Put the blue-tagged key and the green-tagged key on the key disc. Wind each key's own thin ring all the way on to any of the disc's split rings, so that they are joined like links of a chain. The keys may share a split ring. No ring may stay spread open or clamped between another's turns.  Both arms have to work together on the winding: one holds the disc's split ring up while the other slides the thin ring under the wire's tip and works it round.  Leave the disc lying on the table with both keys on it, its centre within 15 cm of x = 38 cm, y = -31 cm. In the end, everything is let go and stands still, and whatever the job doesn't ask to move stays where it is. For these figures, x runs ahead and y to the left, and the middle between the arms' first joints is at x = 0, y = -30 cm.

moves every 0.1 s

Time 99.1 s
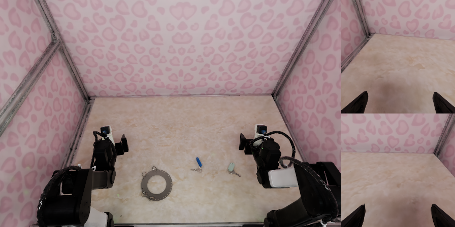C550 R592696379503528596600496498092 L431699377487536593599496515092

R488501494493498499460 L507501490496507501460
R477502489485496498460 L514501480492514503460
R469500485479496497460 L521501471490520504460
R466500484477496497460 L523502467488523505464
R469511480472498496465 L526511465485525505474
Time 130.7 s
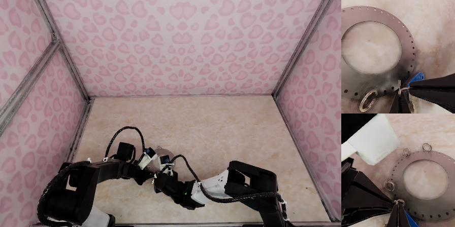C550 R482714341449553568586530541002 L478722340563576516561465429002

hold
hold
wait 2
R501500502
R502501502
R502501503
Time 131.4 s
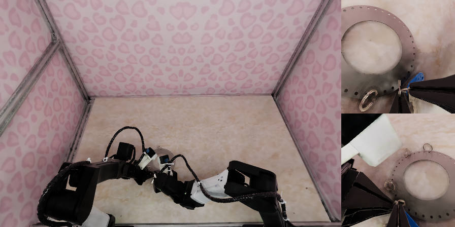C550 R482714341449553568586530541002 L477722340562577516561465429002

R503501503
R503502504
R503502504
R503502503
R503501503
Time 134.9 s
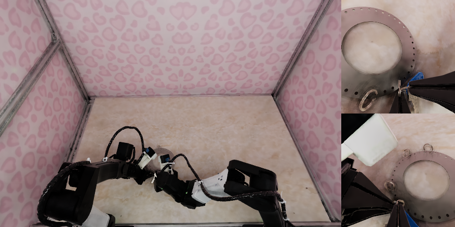C550 R482714342447552567585532542002 L477722340563576517561465429002

R508502503500502497498
R508502503500502497498
R509502503500502497498
R508502503500502497498
R508502503500502497498
R508502503500502497498
R505500500
R505500500
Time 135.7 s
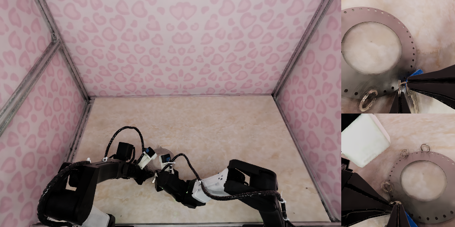C550 R483714343448552568586531541002 L477722340563576517561465429002

R505500501499503499498 L500500500502500498500
R505500501497505501498 L500501500503499496500
R506501501495507502498 L500501499505498494500
R506501501494509503498 L500501499506497493500
R506501501493510504498 L500500500506496492500
R506501501493511503498 L500499501506495492500
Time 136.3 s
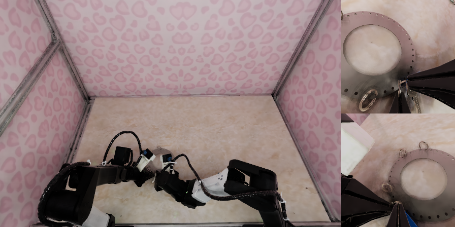C550 R483714343448553567585538536002 L477723340568570522560465428002

R507501502493511503498 L501499501506496492500
R508502502493511502498 L501500500506496492500
R509502502495510501498 L501500500504497494500
R509502502496508499498 L501500500503498496500
R510503502498507497498
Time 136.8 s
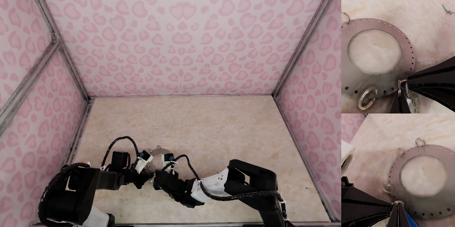C550 R482714343449554567585545528002 L477723340571564529561465429002

R510503502499506496498
R510503502499505496498
R510503502499505496498
R510503502499505495498
R510503502499505495498
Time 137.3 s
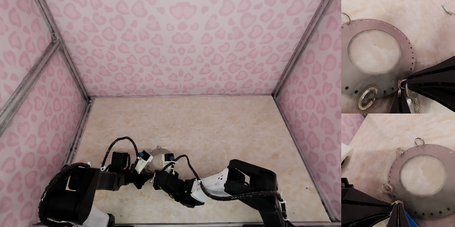C550 R482714343449554567585546527002 L477723340571564530561465429002

R509503502499505495498
R509502500501503495498
R508501499502501494498
R507500498503499493498
R507499497505498493498
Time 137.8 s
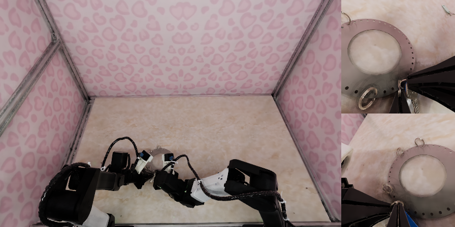C550 R482714343449554567585545528002 L477723340571564530561465429002

R506498495505496493498
R505498494506496493498
R504497494505497494498
R503497494503498494498
R502497494502499495498
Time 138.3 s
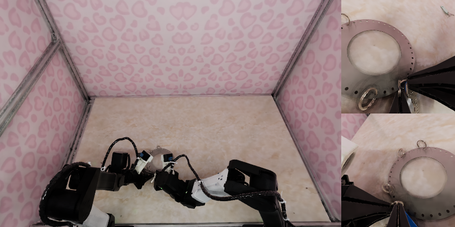C550 R483714343449553568585541533002 L478723340572563530561464429002

R501497494502499496498
R500497495502499496498
R500497495501499496498
R500498496501500497498
R499498496501500497498
R499498497501500497498
R499498496501500497498
R499498496501500497498
R499498496501500497498
R499498497501500497498
R499498496501500497498
R499498496501500497498
R499498496501500497498
R499498496501500497498 L499501501
R500498496501500497498 L498501502500499502500
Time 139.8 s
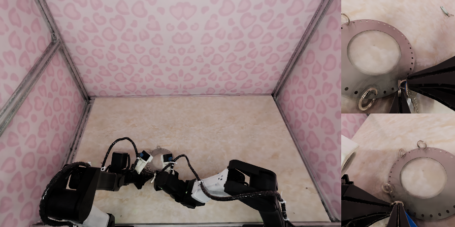C550 R483714342449553568585540533002 L478723340572562530560464429002

R499498496501500497498 L498501502
R500498496501500497498 L498501502
R500498496501500497498 L498501502
R499498496501500497498 L498501502
R499498496501500497498 L498501502
R500498496501500497498 L498501502
R500498496501500497498 L498501502
R500498497 L498501502
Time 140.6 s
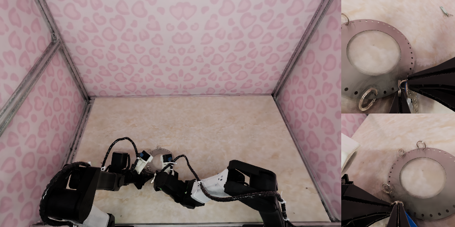C550 R483714342450553568586539533002 L478723340572562529560463429002

R500498497 L498501502
R499498498 L498501503
R499498498 L498501503
R499498499 L498501503
R499498499 L497501503
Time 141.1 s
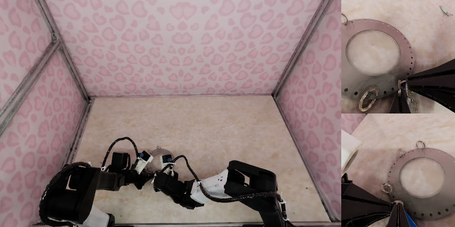C550 R483714342451554569587537533002 L478723340572563529560463429002

R499498499 L497501503
R499498499 L498501503
R499498499 L498501503
R499498499 L498501503
R499498499 L498501503
R499498500 L498501503
R499498500 L498501503
R499498499 L498501503
R499498499 L498501503
R499498500 L498501503
R499498500 L498500502
L498500502
L498500502
L499500502
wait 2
R498498499 L499499501
R497497498 L499498501
R497497498
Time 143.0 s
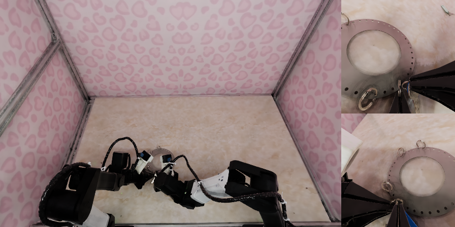C550 R483714342451554568587536533002 L478723340571563530561465429002

R497497500
R497496501 L501498499
R497496501 L502498499
R497495501 L502498498
R497495501 L501499498
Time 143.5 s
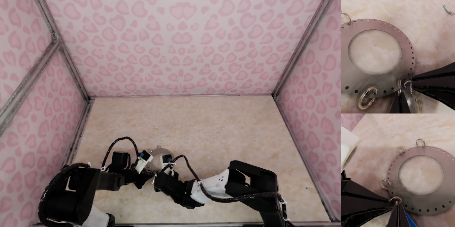C550 R483714342451555568587536533002 L477723340571564530562466429002

R497495501 L501499499
R497496501 L502499499
R498497501 L502499498
L502499499
L501499499
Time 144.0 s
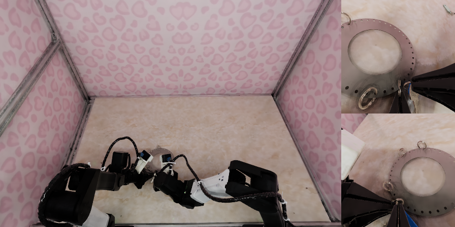C550 R482713342451554568587537533002 L477723340570564530562465429002

L501499499
L501499499
L502499498
L502499499
L501499499
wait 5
R499500500
R499501500
R499502500
R498503499
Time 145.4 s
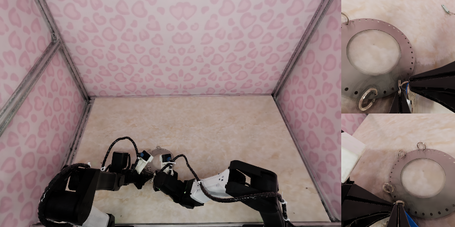C550 R482713342451554569587537533002 L478723340571564529561464429002

R499503499
R499503499
R500504499
R500504499
R500504499
R500504499
R500504499
R500505499
R500505499
R500505499
R501505500
R501505500
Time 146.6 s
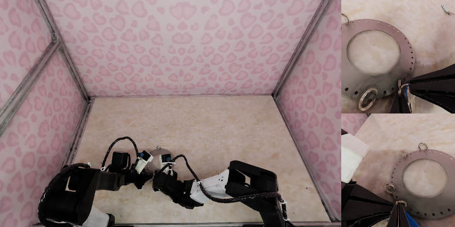C550 R482712342450553569586538533002 L478722340571564529561465429002

R501504500
R501504500
R501504500
R501504500
R501503499
R502503499
R502503499
R502503499
R502503499
R502503499
R502503499
R502503499
R502503499
R503503499
R504503499
R504503499
R503503499
R504503499
R504503499
R503503499
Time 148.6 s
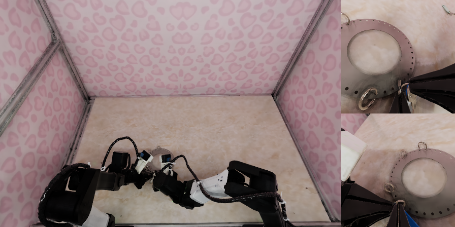C550 R482714342451553569587537533002 L478722340571564530561465429002

R502501500
R498496501
R497495501 L499502500
R497495501 L499502500
R497495501 L499502500
R497495502 L498502500
R497495501 L498502500
R497495501 L499502500
R497495501 L499502500
R498495501 L499501500
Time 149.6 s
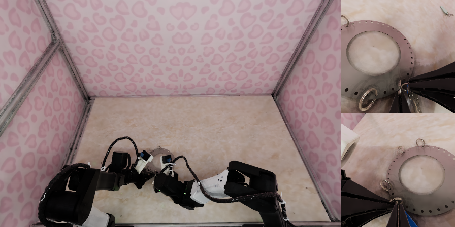C550 R483714341451554568587536533002 L478722340572563530561465429002

R498496501 L499501500
R498497501
R499497501
R499497501
R499498500
R499498500
R499498500
R499498500
R499498500
R499498500
R498498500500499501498
R497498501
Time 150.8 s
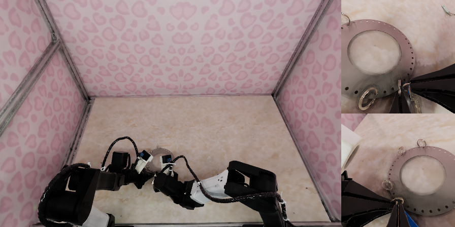C550 R482714341451554568587537533002 L478722340571564530561465429002

R496499502
R495500503
R495501503
R496504503
R498507504
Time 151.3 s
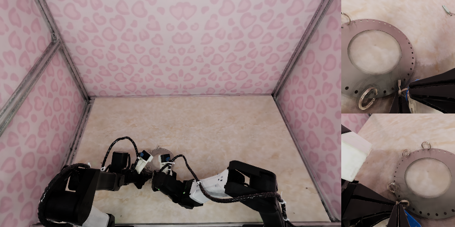C550 R480712342449552568585539534002 L478722340571564530562465429002

R498510505
R499512505
R499513505
R499512505
R498513505
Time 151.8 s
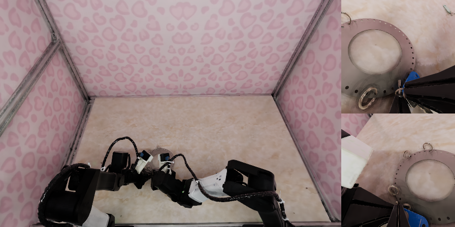C550 R479712343449552568585540534002 L477723340570564530562465430002

R499512504
R500513503
R500513502500499497498
R500513501500499497498
R500500500500500500498
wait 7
R501500498
R503499497
R504498495
R506497494
R508498494 L501498499
R510499494 L501497499
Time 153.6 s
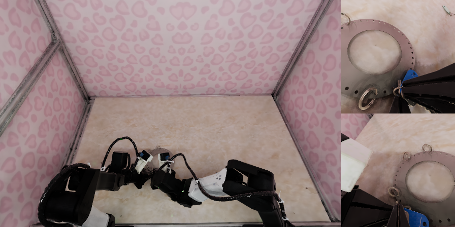C550 R479712343448551569585541534002 L478722340571564530561465429002

R510500494 L500497500
R511501494 L499497501
R510502494 L499498501
R510503495 L498499502
R510504496 L498500503
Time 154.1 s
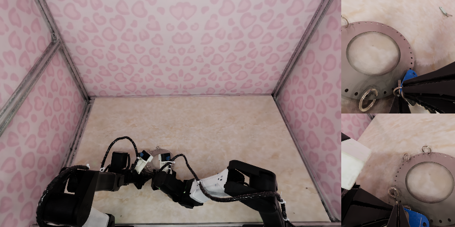C550 R480711342447550569584542534002 L478721339572563529561464429002

R509504497 L498500504
R509504497 L498500504
R509504497 L498500504
R509504497 L498500504
R508504498 L497500505
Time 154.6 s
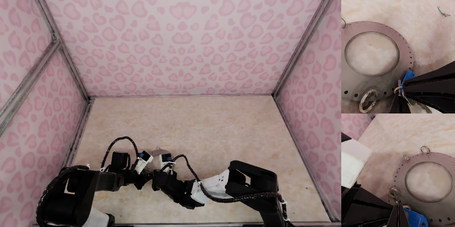C550 R481711342447550568584542534002 L478721339573563528560462429002

R507504500 L497500506502498502500
R505504500 L497500506502498502500
R503504500 L497499506502499502500
R502503500 L498499506
R501503500 L499498505
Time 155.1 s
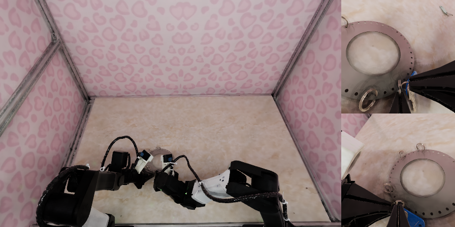C550 R483713342450552569586539533002 L478721340572563529560464429002

hold
R496496501 L499502499
R496496501 L499503498
R496496501 L499503498
R496496501 L499503498
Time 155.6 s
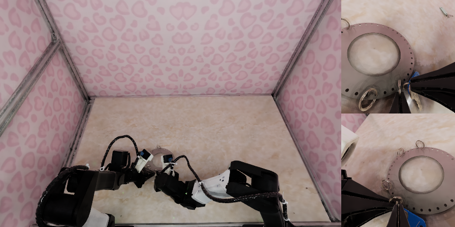C550 R483713341450553569586539533002 L478721341571563530561465429002

R496496501 L499503498
R496496501 L499502498
R497497500 L500502498
R497498500 L500502498
R498499500 L500502498
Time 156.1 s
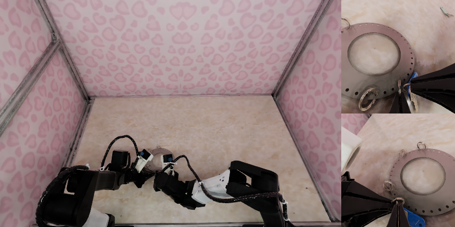C550 R483712342449552569586540533002 L478721341571564530561465429002

L499502498
L500502498
L500502498
L500502498
hold
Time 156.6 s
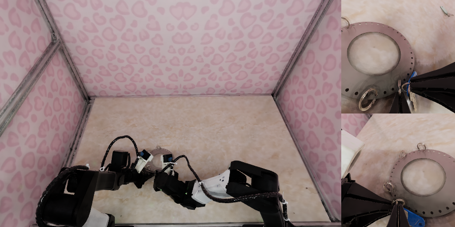C550 R482712342449551569585540533002 L478721340571564529561465429002

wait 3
L501499500
hold
L501498499
L501497500
L501497500
L501497500
L501497500
L501497500
L501497500
L501497499
L500498499
hold
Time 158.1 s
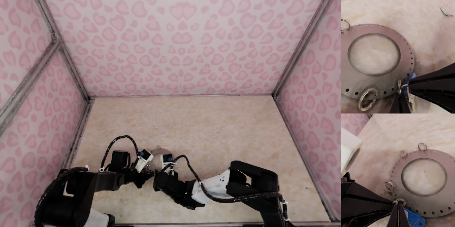C550 R482712342449551569585540533002 L478720340571563530561466428002

hold
hold
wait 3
L501500499
hold
L501499498
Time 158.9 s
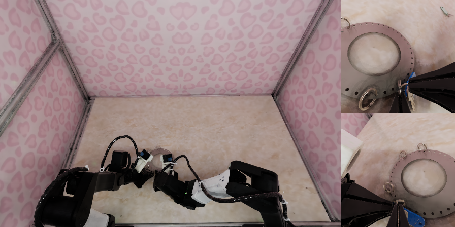C550 R482712342449551569585540533002 L478721340571564530561465429002

L501499498
L500499497
L500499497
L501499497
L501499498
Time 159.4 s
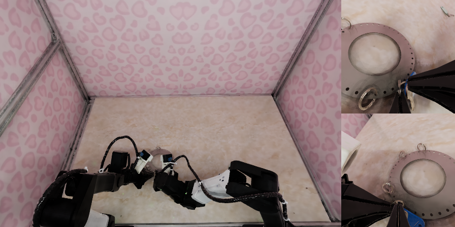C550 R482712342449551569585540533002 L478720340570564530562465429002

L501499498
L501499498
L501499498
L502499498
L502499499
L502499499
L501500499
L501499499
L502500499
L501500499
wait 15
L500499499
hold
L499498498
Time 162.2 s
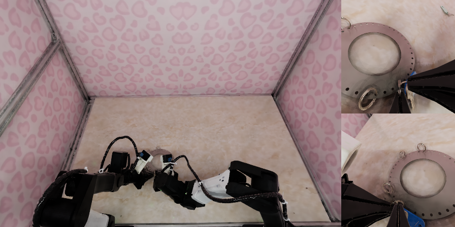C550 R482712341449552569585540533002 L477721339571564530562465429002

L499498498
L498498498
L498498498
L498498498
L499498499
